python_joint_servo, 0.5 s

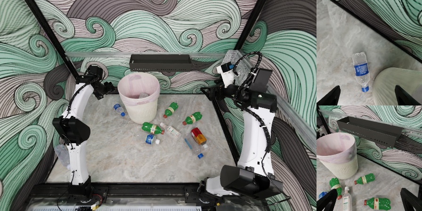R joints -20 88 106 -52 -50 -26, 392 -308 418, 77 53 -35, 57 -82 0, 94. L joints -1 132 142 -69 -1 -35, 555 284 210, 53 0 -85, 46 -84 29, 86. Camera -59 -63 801, 65 0 -76, 0 -100 0
right.servo_j([-0.342, 1.530, 1.852, -0.908, -0.866, -0.454])
right.gripper.move(0.094)
left.servo_j([-0.021, 2.307, 2.487, -1.199, -0.021, -0.612])
left.gripper.move(0.086)

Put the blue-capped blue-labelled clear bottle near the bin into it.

left.servo_j([-0.028, 2.431, 2.506, -1.231, 0.004, -0.748])
left.gripper.move(0.087)
